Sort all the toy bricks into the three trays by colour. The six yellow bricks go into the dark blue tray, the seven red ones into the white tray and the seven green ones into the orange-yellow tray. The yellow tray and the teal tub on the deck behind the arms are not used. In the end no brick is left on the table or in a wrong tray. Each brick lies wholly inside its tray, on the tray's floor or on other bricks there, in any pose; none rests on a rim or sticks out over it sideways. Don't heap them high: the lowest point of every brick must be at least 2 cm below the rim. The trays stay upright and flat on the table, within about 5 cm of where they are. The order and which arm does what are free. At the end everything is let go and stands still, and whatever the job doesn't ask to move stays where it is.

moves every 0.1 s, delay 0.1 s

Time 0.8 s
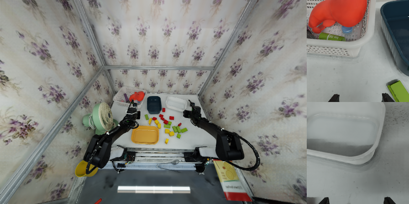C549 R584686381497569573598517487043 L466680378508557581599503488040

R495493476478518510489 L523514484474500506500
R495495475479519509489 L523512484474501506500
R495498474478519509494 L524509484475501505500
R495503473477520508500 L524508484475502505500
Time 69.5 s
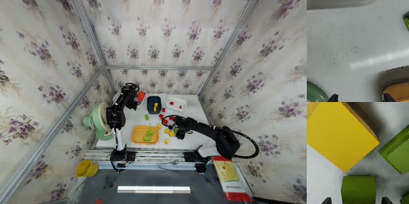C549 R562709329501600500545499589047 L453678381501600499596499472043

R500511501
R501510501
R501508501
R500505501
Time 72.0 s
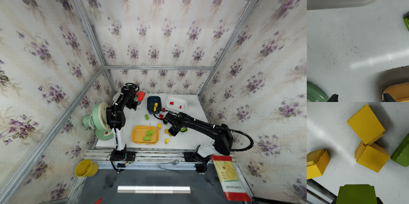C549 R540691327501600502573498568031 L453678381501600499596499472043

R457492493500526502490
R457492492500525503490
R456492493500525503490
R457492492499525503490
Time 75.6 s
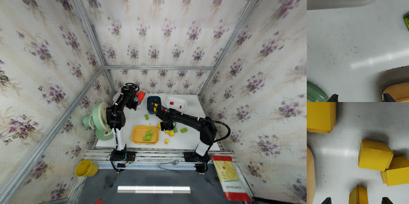C549 R535693337502600498599498515047 L453678381501600499596499472043

R534495519504488502500
R534497519504489502500
R532498518503489501500
R522498514503490501500
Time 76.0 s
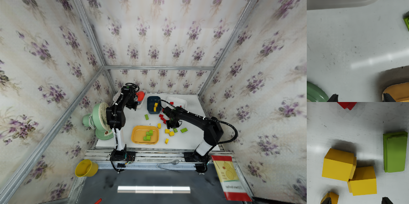C549 R546695342502600497598499520047 L453678381501600499596499472043

R518497512503491501500
R516496511504492501500
R516496510503493501500
R515496510503494501500
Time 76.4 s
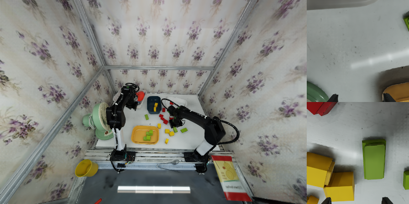C549 R553696345502600496597499525047 L453678381501600499596499472043

R511496508504495501500
R508496506504495501500
R504498504504496501500
R502499504504497501500
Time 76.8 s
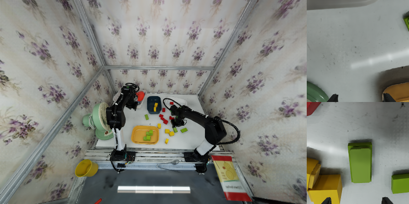C549 R556698346503600496596499528047 L453678381501600499596499472043

R500500504503498501500
R500500504503498501500
R499501504503499501500
R500501503503499501500
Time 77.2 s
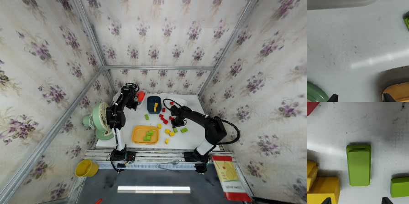C549 R556699346502600497596499529047 L453678381501600499596499472043

R500499503
R499498503
R499496503
R500496503
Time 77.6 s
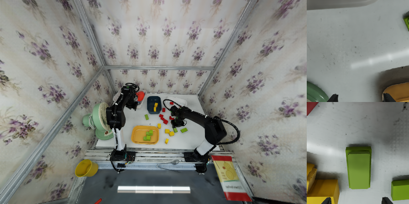C549 R556700346502600497596499529047 L453678381501600499596499472043

R500496502
R500496501
R500497501
R500497501
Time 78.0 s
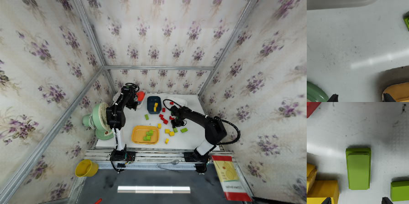C549 R556699347502600499595499530047 L453678381501600499596499472043

hold
hold
hold
R500511500
R500520500
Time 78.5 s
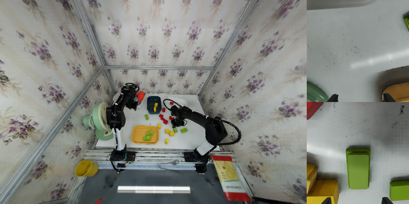C549 R556700347502600499595499530047 L453678381501600499596499472043

R500522500
R499521502
R498520504
R498521503
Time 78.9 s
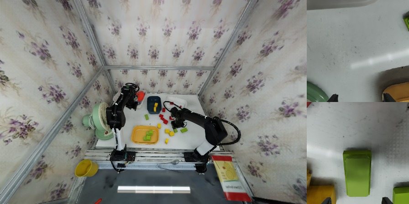C549 R556705347501600500595499530047 L453678381501600499596499472043

R499520502
R500518501
R500517501
R500517501
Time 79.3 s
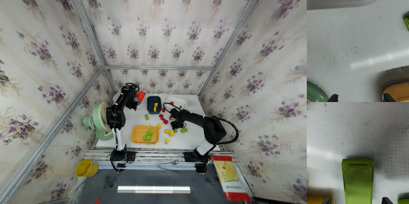C549 R556708347501600501595499530047 L453678381501600499596499472043

R500517500
R500516500
R500513499
R500511499
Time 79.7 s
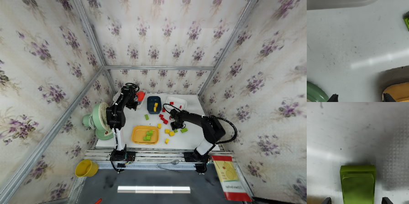C549 R556710347501600501595499530047 L453678381501600499596499472043

R501509499
R501509498497500498500
R501509498497500498500
R502509498497500498500
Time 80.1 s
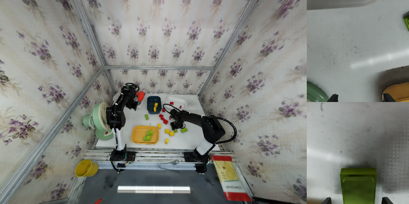C549 R556711347501600501595499530047 L453678381501600499596499472043

R501506498
R500502500
R500501500
hold
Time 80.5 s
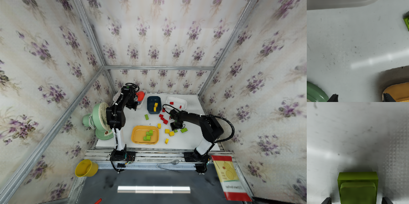C549 R556713347502600499595498530047 L453678381501600499596499472043

hold
hold
hold
R500498501501500501460
R499497501501500501460
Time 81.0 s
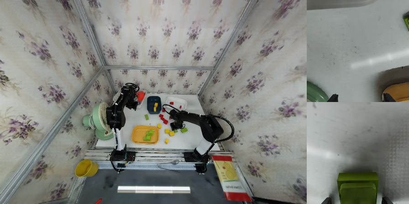C549 R556713347502600499595498530030 L453678381501600499596499472043

R498476501503498502470
R496455501504497503470
R487440500504491504470
R477432499505486506490
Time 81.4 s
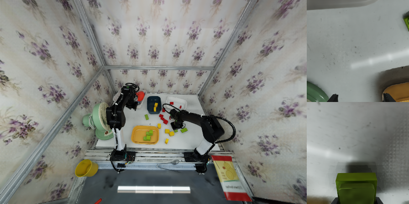C549 R556705348501600501595499532031 L453678381501600499596499472043

R471446491503483505490
R469461482500482503490
R466473480499482503490
R463478483500483503490
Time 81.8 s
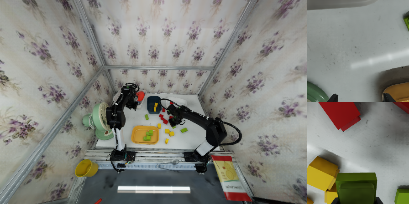C549 R544691347496600506587500550031 L453678381501600499596499472043

R459484486500483504490
R457490487500482504490
R456494488500482505490
R455494489501482505490
